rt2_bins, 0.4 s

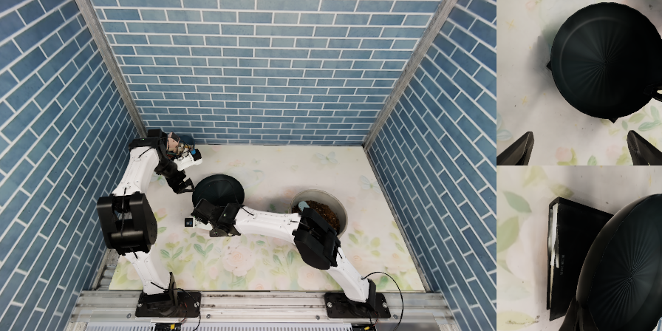R 276 173 70, 50 23 -84, 86 3 52, 3. L 382 285 178, 20 -37 -91, -85 -53 3, 92. Camera -130 62 889, 64 -1 -77, 0 -100 2

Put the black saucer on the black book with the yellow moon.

0 128 130 118 128 127 128 255 128 128 128 129 128 128 0
